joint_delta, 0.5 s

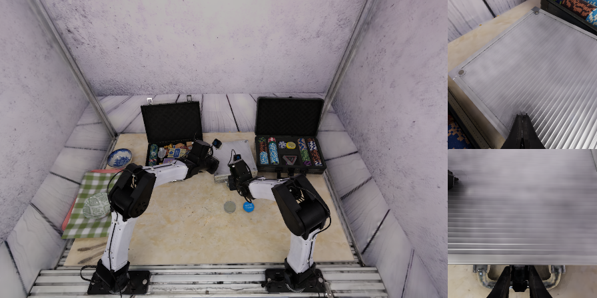R joints 30 106 54 1 12 15, 407 -124 51, 66 11 -74, 16 -99 0, 18. L joints -33 128 88 -1 4 4, 490 -27 78, 60 -48 -64, -64 -77 -2, 0. Camera -133 -58 884, 65 0 -76, -1 -100 0

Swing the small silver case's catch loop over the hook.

R501503490510503502499 L499513492472503500500
